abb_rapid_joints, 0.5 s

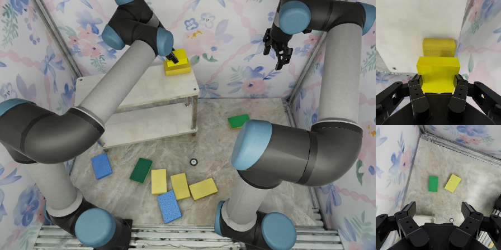R joints -195 -81 65 -75 -90 56, 560 -318 450, 1 0 -100, -95 -32 0, 85. L joints -205 -75 70 -103 -111 227, 622 64 426, 10 -45 -89, 97 25 -2, 55. Camera -147 -28 1034, 57 3 -82, 3 -100 -2
T_ROB_R: MoveAbsJ [-194.9,-81.1,65.5,-74.6,-90.0,56.2], vmax, fine, tool0;
T_ROB_R: g_MoveTo 84.5;
T_ROB_L: MoveAbsJ [-204.9,-75.2,70.4,-103.1,-111.3,226.7], vmax, fine, tool0;
T_ROB_L: g_MoveTo 54.7;

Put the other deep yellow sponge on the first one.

T_ROB_R: g_MoveTo 85.0;
T_ROB_L: MoveAbsJ [-204.8,-75.3,73.2,-105.8,-111.5,227.2], vmax, fine, tool0;
T_ROB_L: g_MoveTo 44.3;
